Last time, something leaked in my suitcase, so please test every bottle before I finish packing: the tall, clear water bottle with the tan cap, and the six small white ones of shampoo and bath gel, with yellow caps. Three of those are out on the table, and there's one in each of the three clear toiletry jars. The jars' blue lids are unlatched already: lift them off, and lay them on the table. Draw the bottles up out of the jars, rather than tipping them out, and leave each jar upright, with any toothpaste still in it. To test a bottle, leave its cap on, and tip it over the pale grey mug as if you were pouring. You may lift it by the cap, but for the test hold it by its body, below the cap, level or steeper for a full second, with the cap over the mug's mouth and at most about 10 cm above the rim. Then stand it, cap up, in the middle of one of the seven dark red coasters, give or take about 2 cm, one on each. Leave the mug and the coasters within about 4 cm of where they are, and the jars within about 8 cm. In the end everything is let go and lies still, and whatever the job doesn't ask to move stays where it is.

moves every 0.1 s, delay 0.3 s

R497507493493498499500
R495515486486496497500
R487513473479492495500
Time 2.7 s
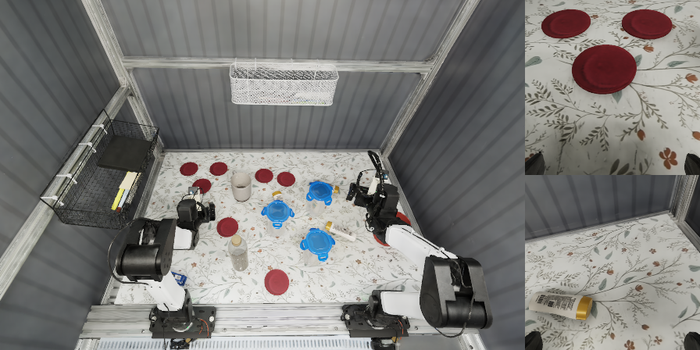C551 R597684383513542590598511481095 L436714382495551586600500506096

R480502465475488494500
R470487456474482493500
R465483447472479492500
R460484436468474490500
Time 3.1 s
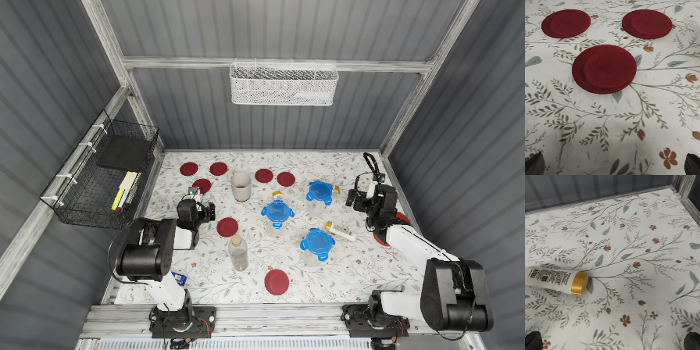C551 R595689378511555583598507483095 L436714382495551586600500506096

R457487428466471489500
R455486421464466488500
R454484416464462487500
R451484416465457485500
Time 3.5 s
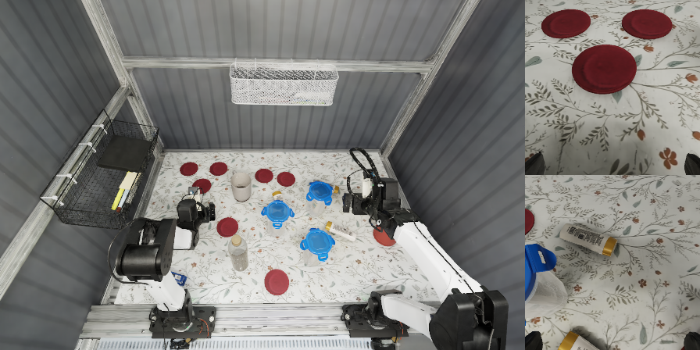C551 R583680366499571570600498504095 L436714382495551586600500506096

R449486418466454484500
R451500429468455483500
R456508439472459484500
R470514457480471487500
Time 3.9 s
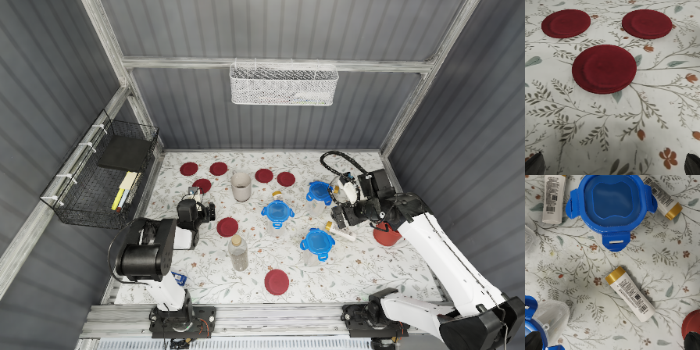C551 R565670347484588545589493544095 L436714382495551586600500506096

R480513472486480491500
R493507485492490495500
R498501492496495497500
R500498494497497499500
